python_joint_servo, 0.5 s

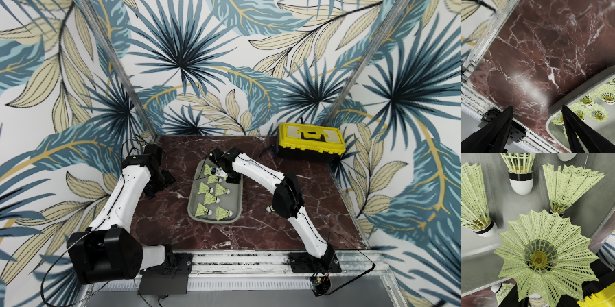R joints 48 140 130 -79 23 -32, 368 10 84, 28 -23 -93, 94 -14 32, 24. L joints 5 81 70 -72 -6 -39, 261 344 159, 12 11 -99, 70 -72 0, 74. Camera -43 58 798, 62 -2 -78, -1 -100 2
right.servo_j([0.832, 2.437, 2.268, -1.376, 0.400, -0.566])
right.gripper.move(0.024)
left.servo_j([0.084, 1.412, 1.230, -1.253, -0.096, -0.680])
left.gripper.move(0.074)

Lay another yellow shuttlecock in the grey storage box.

right.servo_j([0.837, 2.399, 2.035, -1.126, 0.383, -0.626])
right.gripper.move(0.012)
